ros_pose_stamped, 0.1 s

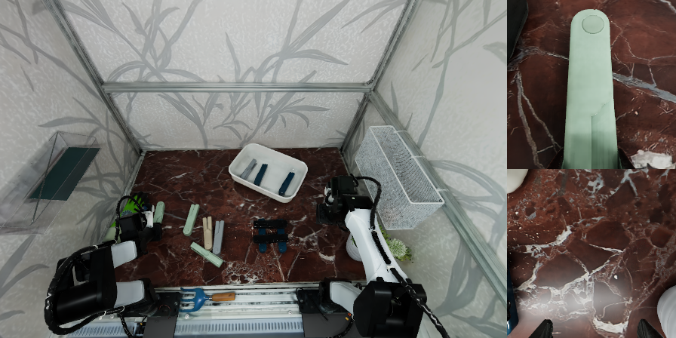R 251 -326 154, 32 -3 -95, -9 -100 -1, 58. L 284 363 20, 66 5 -75, 6 -100 0, 34. Camera -108 -38 891, 63 -2 -78, -2 -100 1
right_pose: {position: {x: 0.2514, y: -0.3262, z: 0.1538}, orientation: {x: 0.985, y: -0.047, z: 0.164, w: 0.005}}
right_gripper: {position: 0.0577}
left_pose: {position: {x: 0.2844, y: 0.3629, z: 0.0198}, orientation: {x: -0.934, y: -0.029, z: -0.355, w: 0.013}}
left_gripper: {position: 0.0336}

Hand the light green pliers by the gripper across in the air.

right_pose: {position: {x: 0.2516, y: -0.3262, z: 0.1541}, orientation: {x: 0.985, y: -0.047, z: 0.164, w: 0.005}}
right_gripper: {position: 0.0580}
left_pose: {position: {x: 0.2885, y: 0.3647, z: 0.0231}, orientation: {x: -0.932, y: -0.029, z: -0.360, w: 0.012}}
left_gripper: {position: 0.0000}
